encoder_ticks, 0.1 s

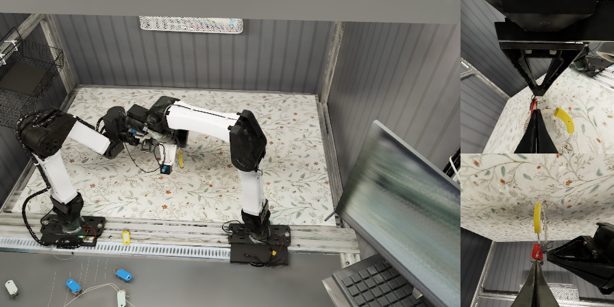R joints 69 97 93 -78 37 -106, 207 -31 219, 60 -9 -80, 13 99 -2, 2. L joints -30 93 33 60 66 36, 231 -3 196, -9 -100 -1, -81 8 -59, 2. Camera -612 -248 1045, 68 4 -73, 6 -100 0
2837,3147,3105,1161,2468,846,2,1706,3109,2423,2735,2797,2457,2

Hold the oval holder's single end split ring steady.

2836,3143,3101,1162,2468,847,0,1709,3105,2445,2700,2815,2591,0
